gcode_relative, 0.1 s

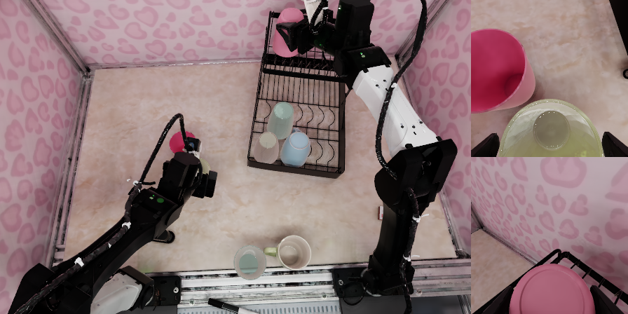R 618 -109 309, 77 57 -29, 59 -81 -1, 68. L 305 157 92, 62 -17 -76, -27 -96 -1, 90. Camera 27 52 860, 38 -1 -93, -4 -100 -1

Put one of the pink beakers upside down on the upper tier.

T1 G91 G1 X-0.2 Y0.7 Z-3.6 A0.0 B0.0 C0.0 S27.7
T2 G91 G1 X0.6 Y-0.1 Z-1.2 A0.0 B0.1 C0.0 S90.1
